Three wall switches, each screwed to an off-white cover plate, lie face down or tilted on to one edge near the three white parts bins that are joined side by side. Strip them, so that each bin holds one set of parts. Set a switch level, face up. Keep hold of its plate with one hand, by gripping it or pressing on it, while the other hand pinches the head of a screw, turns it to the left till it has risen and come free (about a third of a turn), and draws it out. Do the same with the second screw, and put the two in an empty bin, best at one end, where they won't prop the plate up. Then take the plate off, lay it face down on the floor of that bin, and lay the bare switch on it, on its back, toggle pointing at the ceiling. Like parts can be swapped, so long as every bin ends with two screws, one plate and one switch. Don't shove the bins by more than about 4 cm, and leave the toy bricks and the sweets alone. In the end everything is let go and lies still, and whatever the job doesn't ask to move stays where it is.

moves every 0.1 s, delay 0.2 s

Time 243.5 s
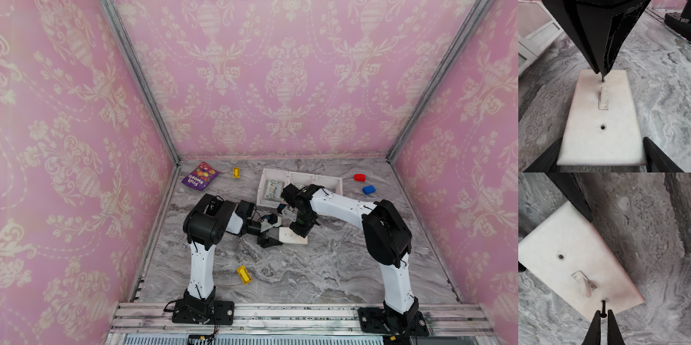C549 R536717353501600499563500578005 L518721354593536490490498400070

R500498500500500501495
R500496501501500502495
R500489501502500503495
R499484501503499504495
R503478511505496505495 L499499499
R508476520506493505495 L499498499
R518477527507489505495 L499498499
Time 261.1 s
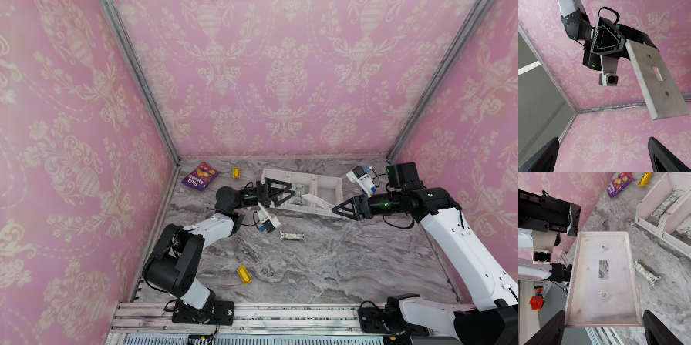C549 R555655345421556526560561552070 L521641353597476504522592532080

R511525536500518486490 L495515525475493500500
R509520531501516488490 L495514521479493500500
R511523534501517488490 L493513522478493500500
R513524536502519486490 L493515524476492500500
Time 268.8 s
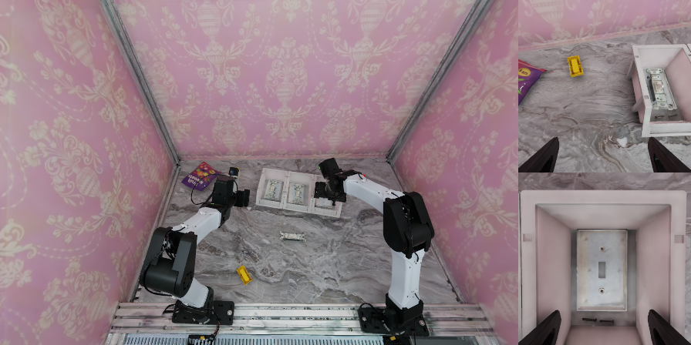C549 R569711395508591541598500481077 L473693392519559579597501476080

hold
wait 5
R500494497500500500480
R500489496500500500480
R499477491500500500479
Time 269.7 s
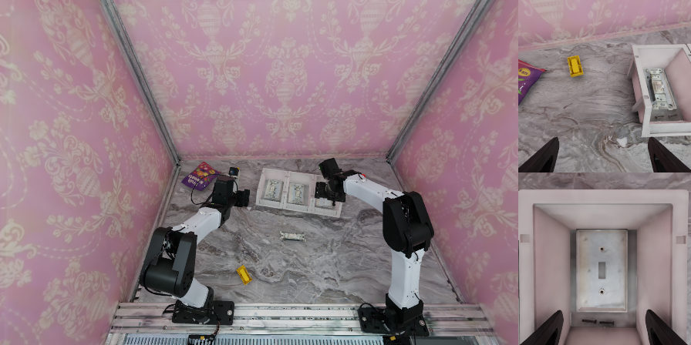C549 R569711395508591541598500480069 L473693392519559579597501476080

R498465486500500500489
R494455474501499500494
R491450465
R487461460502495500500
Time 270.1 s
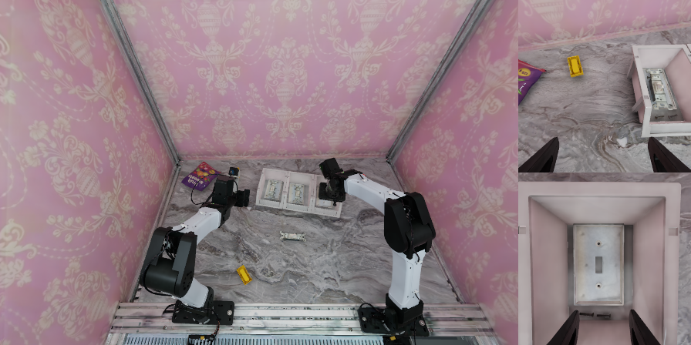C549 R570707392508592539598499480044 L473693392519558579597501476080

R487478456501491499500
R488497464500485499500
R487505473501480499500
R483504483504475501500
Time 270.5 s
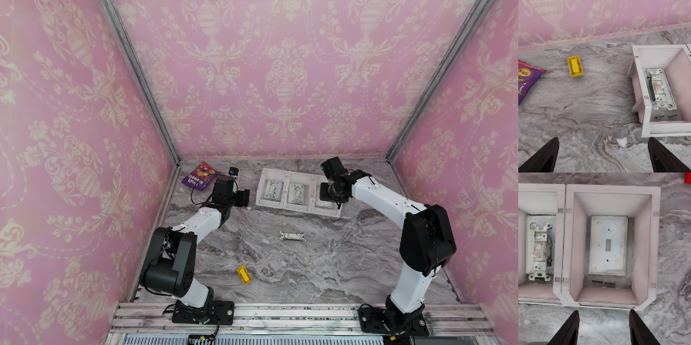C549 R566698381504591542599501488044 L473693392519558579597501476080

R478501487506473502500
R475498489508471503500
R474497489508470503500
R474498489508470503500
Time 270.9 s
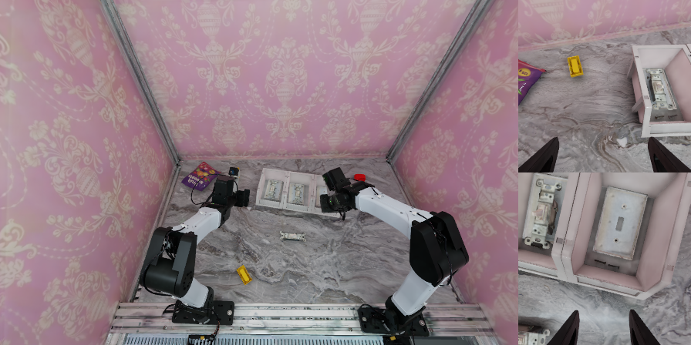C549 R562702374495591542599501510044 L473693392519558579597501476080

R474499489508470504500
R473499488508470504500
R473499487508469504500
R472498487508469504500
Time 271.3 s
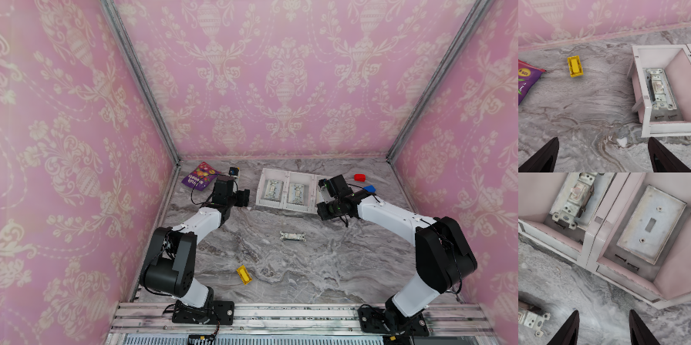C549 R558706370482589542593502536044 L473693392519558579597501476080

R472498486508469504500
R473498485508469504500
R473499484507469504500
R473499484507469504500
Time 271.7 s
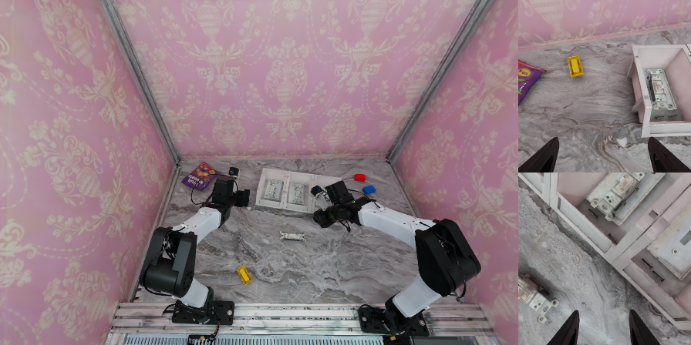C549 R552709366470587539580501559044 L473693392519558579597501476080

R473499483507469505500
R474501482507469505500
R474504480506468504500
R475505480506469504500
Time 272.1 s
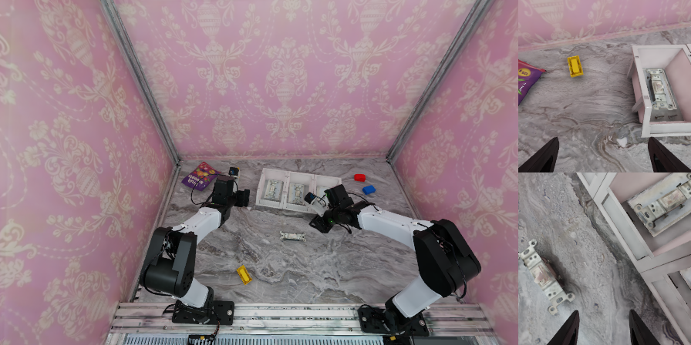C549 R547710362458584533562500579044 L473693392519558579597501476080

R476506481504471504500
R480508482502476503500
R483508483502479502500
R484506484502482502500
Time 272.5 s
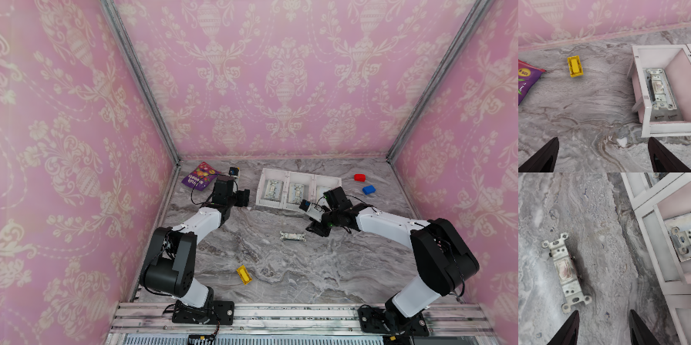C549 R542711359449582527543497590044 L473693392519558579597501476080

R485505485501483502500
R486506485500484502500
R488506487499487502500
R488504487499487502500
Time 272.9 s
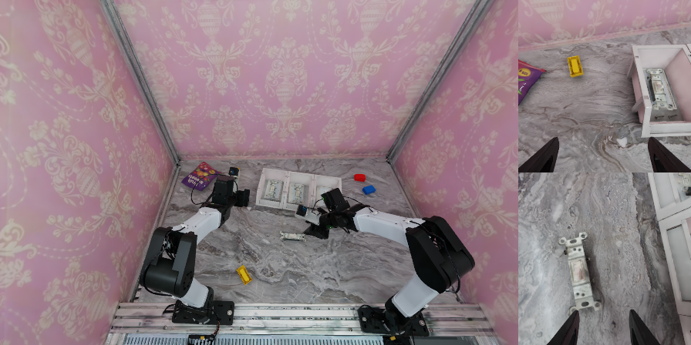C549 R539713356445581521527494596044 L473693392519558579597501476080

R488503487500487503500
R489502489499489503500
R490501490499492502500
R492500492498494502500
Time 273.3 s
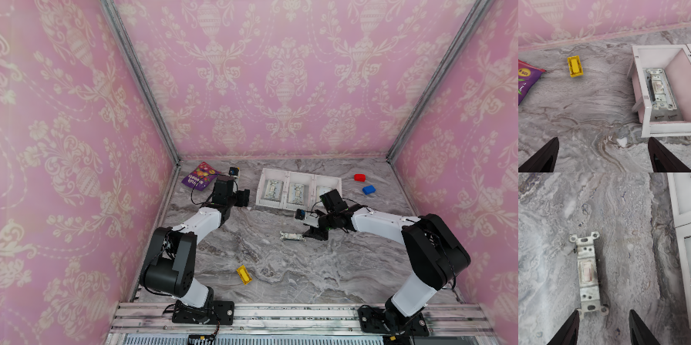C549 R538714355444581517520493598044 L473693392519558579597501476080

R492499493498496502500
R493499493498496502500
R493499493498497502500
R494500494498497502500
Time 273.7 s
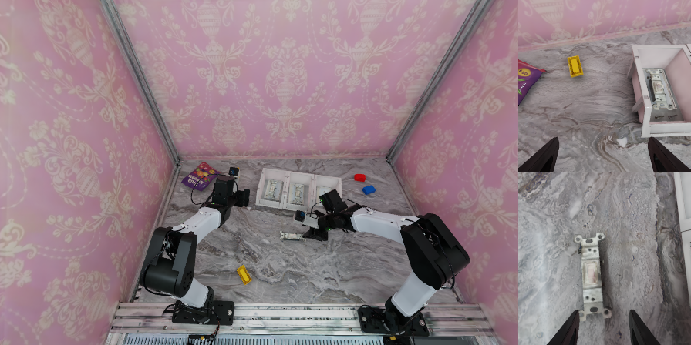C549 R537714354443580515517493598044 L473693392519558579597501476080

R496500496
R498500498
hold
hold
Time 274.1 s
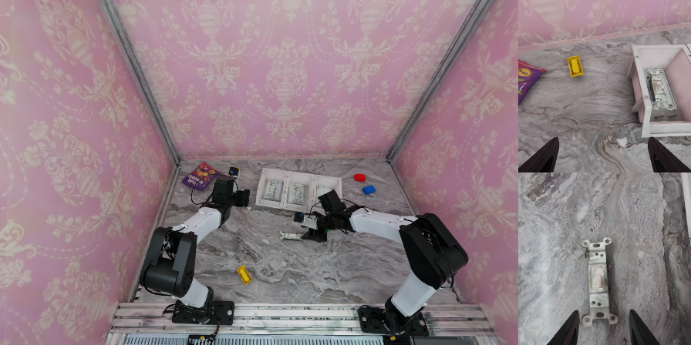C549 R536714352441580513514495599044 L473693392519558579597501476080

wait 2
R498503500499500499500
R495506500499499499500
R489513500497498498500
R486517500496498497500
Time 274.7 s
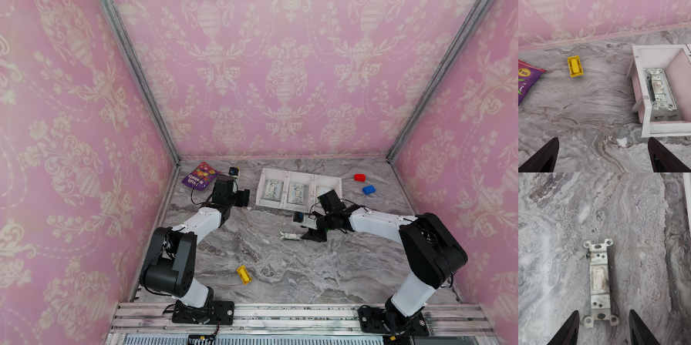C549 R535715352441580512513495599044 L473693392519558579597501476080

R488514501497498498500
R491512501497499498500
R494511502498500498500
R494510502498500498500
